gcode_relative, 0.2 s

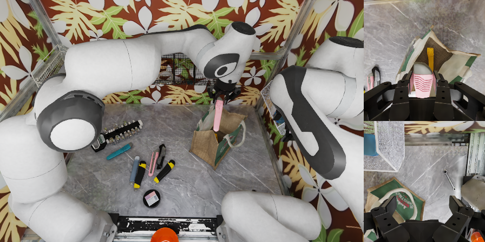R 270 -411 381, 4 -2 -100, -100 0 -4, 85. L 437 -221 355, 15 1 -99, -8 -100 -2, 31. Camera -114 -61 887, 63 0 -77, 2 -100 1

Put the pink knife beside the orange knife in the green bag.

T2 G91 G1 X0.5 Y-6.4 Z0.1 A0.0 B0.0 C0.0 S0.4
